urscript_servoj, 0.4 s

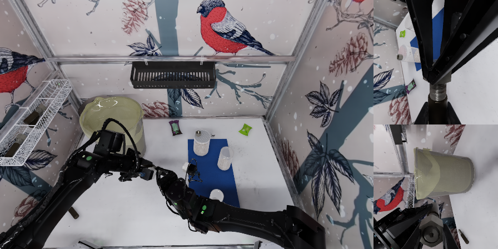R joints 67 84 51 19 31 93, 254 66 253, 79 57 -21, -14 -17 -98, 26. L joints -19 75 71 -49 31 92, 285 114 245, 31 -64 -70, -74 30 -60, 21. Camera -83 -33 894, 67 0 -75, 0 -100 0
servoj([1.1663, 1.4681, 0.8900, 0.3238, 0.5355, 1.6249]) # right
rq_move(185) # right
servoj([-0.3380, 1.3175, 1.2332, -0.8638, 0.5391, 1.6126]) # left
rq_move(198) # left

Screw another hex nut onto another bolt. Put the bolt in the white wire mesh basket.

servoj([1.1634, 1.4656, 0.8917, 0.3396, 0.5216, 1.6334]) # right
rq_move(255) # right
servoj([-0.3408, 1.3082, 1.2307, -0.8476, 0.5271, 1.6051]) # left
rq_move(255) # left
